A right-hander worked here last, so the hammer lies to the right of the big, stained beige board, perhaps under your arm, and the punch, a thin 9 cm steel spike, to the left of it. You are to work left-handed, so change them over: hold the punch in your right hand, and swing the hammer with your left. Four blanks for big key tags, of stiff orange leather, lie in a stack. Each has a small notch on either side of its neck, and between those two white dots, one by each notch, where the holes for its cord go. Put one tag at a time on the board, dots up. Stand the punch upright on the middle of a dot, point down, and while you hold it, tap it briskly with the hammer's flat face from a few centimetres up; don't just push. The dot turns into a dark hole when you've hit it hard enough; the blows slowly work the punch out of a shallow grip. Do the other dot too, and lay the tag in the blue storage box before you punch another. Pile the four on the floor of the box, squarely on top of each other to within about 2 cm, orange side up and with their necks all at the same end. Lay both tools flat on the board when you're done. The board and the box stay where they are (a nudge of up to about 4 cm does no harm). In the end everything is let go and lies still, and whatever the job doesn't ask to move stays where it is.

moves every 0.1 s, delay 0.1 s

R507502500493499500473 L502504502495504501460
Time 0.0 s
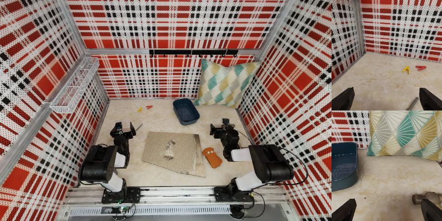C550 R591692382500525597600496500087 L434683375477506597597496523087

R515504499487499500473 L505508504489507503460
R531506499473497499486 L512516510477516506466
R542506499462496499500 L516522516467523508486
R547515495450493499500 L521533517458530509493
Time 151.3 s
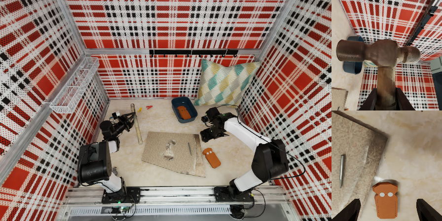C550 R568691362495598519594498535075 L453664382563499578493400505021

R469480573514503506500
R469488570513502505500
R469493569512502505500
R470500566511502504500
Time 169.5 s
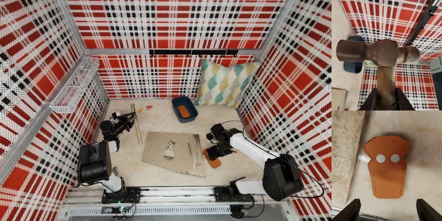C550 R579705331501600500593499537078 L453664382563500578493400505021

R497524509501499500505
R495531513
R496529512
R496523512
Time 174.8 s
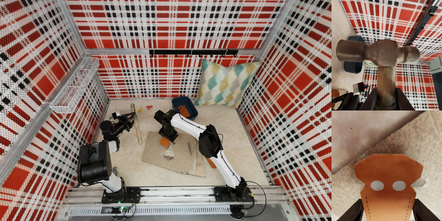C550 R505710363500600501580500439064 L453664382563500578493400505021

R502516497499505498500
R501512498500503499500
R499506500
R499504500
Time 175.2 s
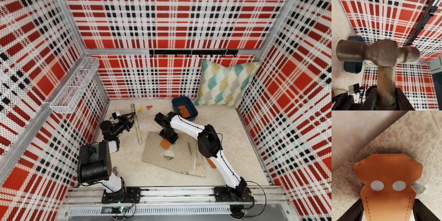C550 R505714363501600500578499438064 L453664382563500578493400505021

R500502499
R501502499
R501502498
R501502498
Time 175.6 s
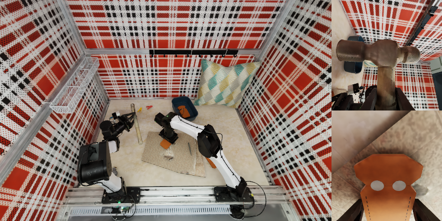C550 R505714363501600500578499437064 L453664382563500578493400505021

R501502498
hold
hold
hold
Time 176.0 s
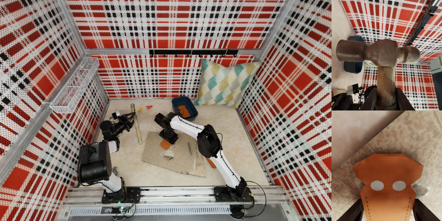C550 R505715362501600499577499436064 L453664382563500578493400505021

hold
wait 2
R501500501500500499514
R500500501500500499513
R500499501500500499508
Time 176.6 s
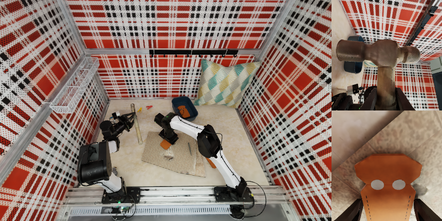C550 R505715362502600500577499436076 L453664382563500578493400505021

hold
hold
hold
hold
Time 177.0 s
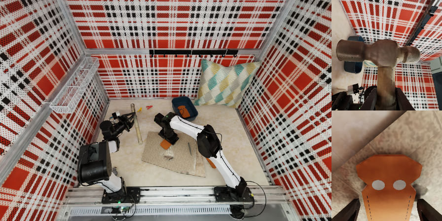C550 R505714363502600500577498436076 L453664382563500578493400505021

hold
hold
hold
R500493500
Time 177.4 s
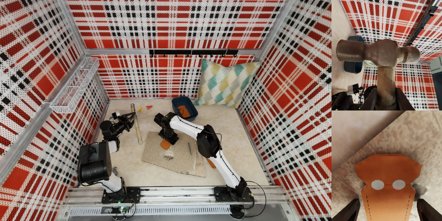C550 R505714363502600500577498436076 L453664382563500578493400505021

R500486500
R504473498501498500500
R509464496501495500500
R530470488503483499500
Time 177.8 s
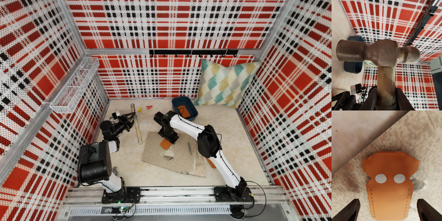C550 R505711362503600499577497437076 L453664382563500578493400505021

R546472483506471499500
R559474481510462501500
R556476489514457505500
R554484496516455506500
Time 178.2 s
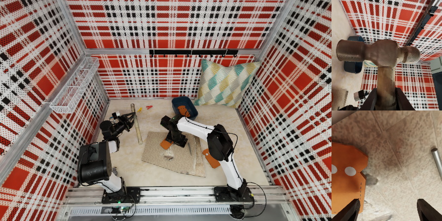C550 R525707350509600500593492463076 L453664382563500578493400505021

R551489498516454505500
R536491502515461505500
R524491506513468505500
R508491511511479505500
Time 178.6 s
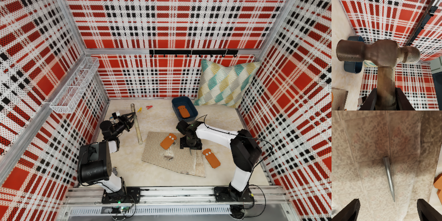C550 R542707345506599510600494499076 L453664382563500578493400505021

R501492511508487505500
R497492510506493505500
R498492507505496504500
R500492506504498504500
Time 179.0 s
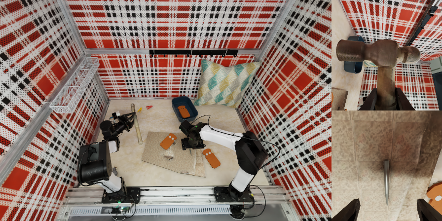C550 R542707347503599513600495509076 L453664382563500578493400505021

R500492505504498504500
R500492504504499504500
R499494503503499503500
R498498501
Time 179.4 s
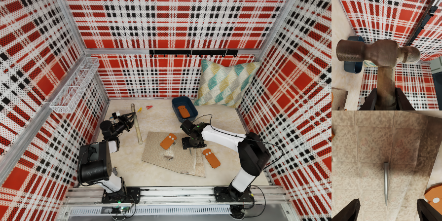C550 R543705348500599517599498510076 L453664382563500578493400505021

hold
R500502499
hold
hold
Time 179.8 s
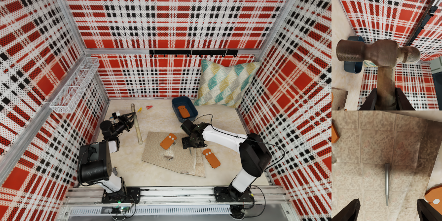C550 R542705348500598518599498510076 L453664382563500578493400505021

hold
R500504501496501500460
R499508503494501499460
R498516508488500499465
R496523511483499498485
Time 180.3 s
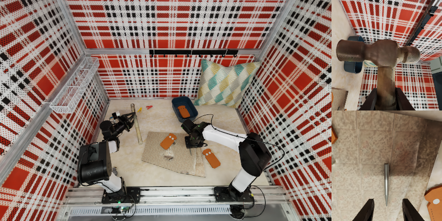C550 R542706350499599514600499509030 L453664382563500578493400505021

R497525508484499498492
R498522502488499498500
R499517495492498499500
R498515496495498499500
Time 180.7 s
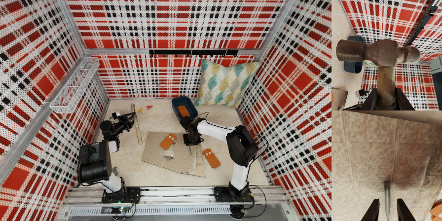C550 R542712353500600503600499509023 L453664382563500578493400505021

R498513497496499499500
R499514498497499499500
R500512497497499499500
R500511497497499499500
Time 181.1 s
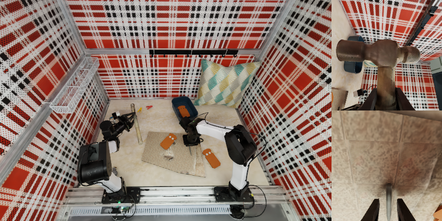C550 R541713353500600503600500510023 L453664382563500578493400505021

R501510496497500498500
R501510496496500498500
R502510496496500498500
R501510496496500498500
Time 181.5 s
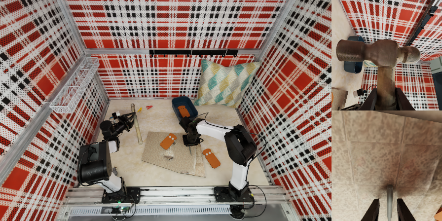C550 R541714353500600503600500510023 L453664382563500578493400505021

R501507497497500498500
R501503498
hold
R500501498
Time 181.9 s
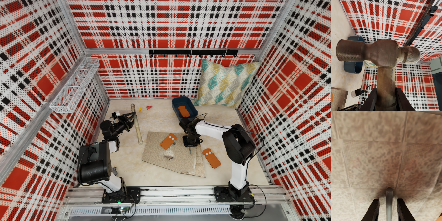C550 R541715353501600501599499510023 L453664382563500578493400505021

R500501499
hold
hold
hold
hold
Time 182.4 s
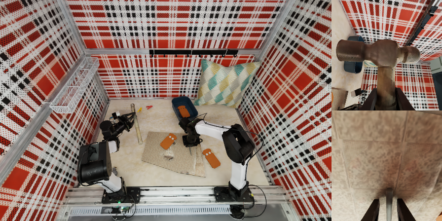C550 R541715353501600500599499510023 L453664382563500578493400505021

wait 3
R501501499500500500478
R501501499500500500478
R502501499500500499493
R502501499500500499494
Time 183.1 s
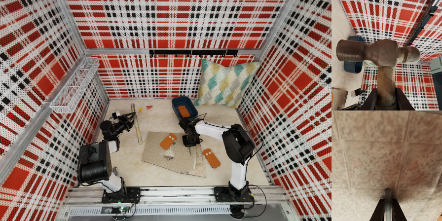C550 R541715353500600500599500510008 L453664382563500578493400505021

R502501499500500499494
R502501499
R502501499
R502501499
R502501499
R498491502501495502494
R494480504502491504494
R482460514511483513494
R468441524521477523494
R462424529530474533494
R462414529536473539494
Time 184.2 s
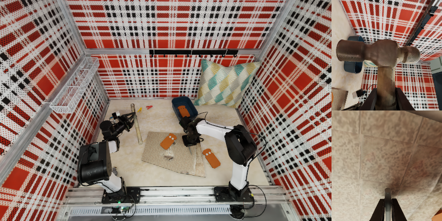C550 R538708354490599508596508527008 L453664382563500578493400505021

R464419526537473539493
R463426526538472538493
R461434523538471536493
R460436521538471536493
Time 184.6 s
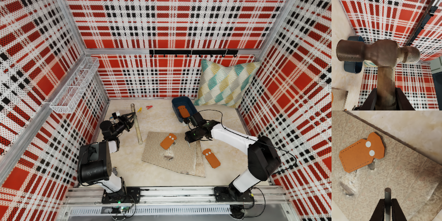C550 R534696358457586526582525551008 L453664382563500578493400505021

R461434519539471536493
R461430518541471537493
R463427516542471537493
R466425513544471537493
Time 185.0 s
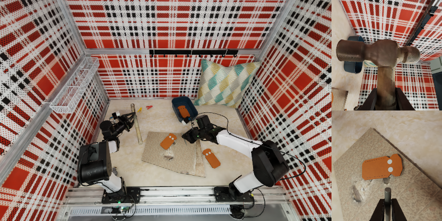C550 R528692360430565531561531573008 L453664382563500578493400505021

R469423511544471536493 L509497497500503500490
R472426508544471535493 L518494494500506500490
R474432505542471533493 L538489486500511500490
R478439500541472532493 L556483480500517500490
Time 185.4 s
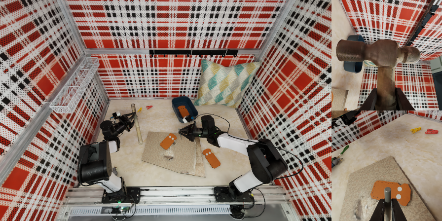C550 R522684364410533528536523590008 L457664381566500575493400506021

R482449500537475528493 L567478474500520500490
R485458500533478525493 L568479473500521500490
R487471503527482520493 L566480474499521500490
R488480506523486516493 L565480477499520500490
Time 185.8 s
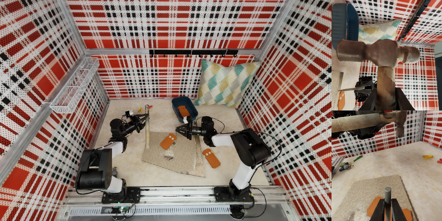C550 R517685367402511515517513598008 L479659373582499558495400507021

R489483506520490512493 L560483477499519500490
R490485505518493510493 L554486477500517500490
R492487502515494508493 L543493478500514500490
R492490501513494507493 L535499479500511500490
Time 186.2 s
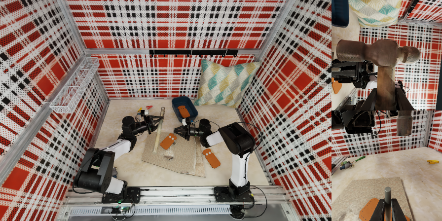C550 R515691369401505512512509599008 L499655365592500539496400508021

R494490500512495505493 L529505480500510500490
R495490500511496505493 L527510481500509500490
R495486500510496505493 L522512485500507500490
R495485500510496505493 L516513488500505500490
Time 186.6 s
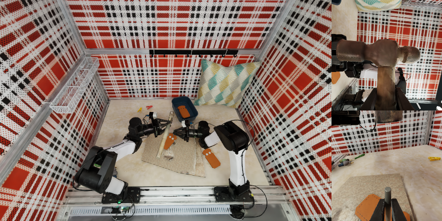C550 R515697369401505511511510599008 L508657359596500528497400509021

R495481500510496505493 L508509493
R495477500511496505493 L503505497
R495475501511496505493 L501503499
R495476501511496505493 L501503499
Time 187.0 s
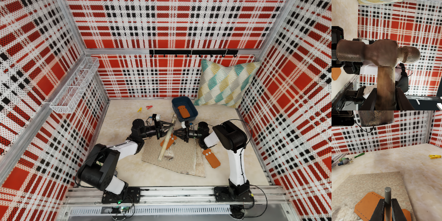C550 R515698369401505511511510599008 L510658358597500526497400509021

R495476501511496505493 L501504499
R495476500511496505493 L501504499
R496479500509496504493 L501504499
R497485498506497503493 L501503499
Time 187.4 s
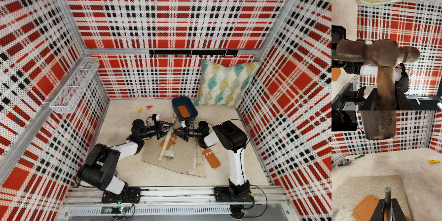C550 R514695370400501509509504599008 L510659357596500526497400509021

R498490498504498501493
R499494498
R499495500
R500495500
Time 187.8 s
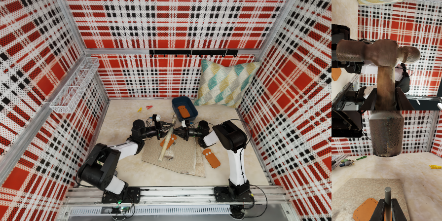C550 R514693369400500507507502600008 L510659357596500527497400509021

R500495501
R500496501
R500498501
hold
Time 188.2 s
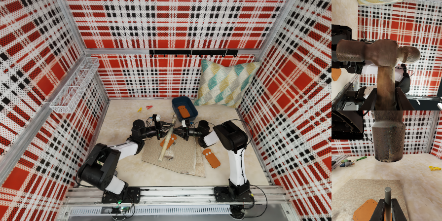C550 R514692369400500507507501600008 L510659357596500527497400509021

hold
hold
hold
hold
